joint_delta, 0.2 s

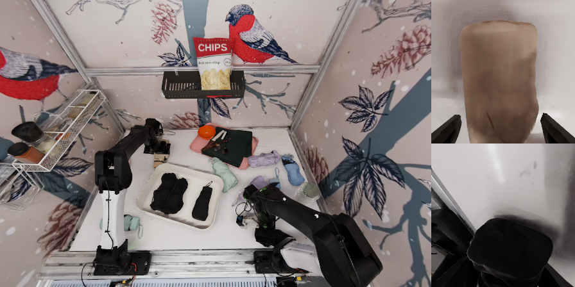R joints 29 75 35 -69 1 -46, 88 -264 37, -29 -19 -94, 92 -30 -23, 69. L joints -4 138 119 -56 1 -1, 522 263 34, 23 -1 -97, -6 -100 0, 86. Camera -53 -56 797, 64 0 -77, -1 -100 -1

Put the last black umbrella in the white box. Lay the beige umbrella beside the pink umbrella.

R497494496521493510501 L500505495519501500501
